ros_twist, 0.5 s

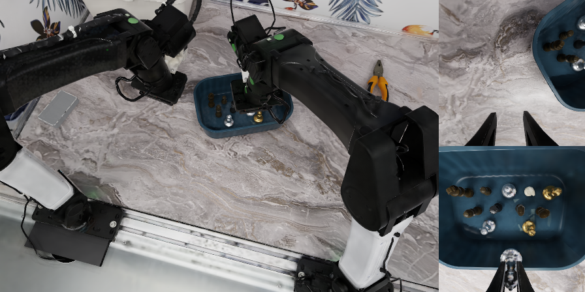R 327 -26 110, 18 10 -98, 42 -91 -2, 12. L 298 168 122, 20 1 -98, -14 -99 -4, 32. Camera -49 -50 722, 39 11 -92, 25 -97 -1

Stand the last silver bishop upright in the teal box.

right_twist: {linear: {x: 0.010, y: 0.009, z: -0.050}, angular: {x: -0.02, y: -0.01, z: 0.02}}
right_gripper: {position: 0.000}
left_twist: {linear: {x: 0.001, y: -0.001, z: -0.001}, angular: {x: 0.00, y: 0.01, z: 0.00}}
left_gripper: {position: 0.032}
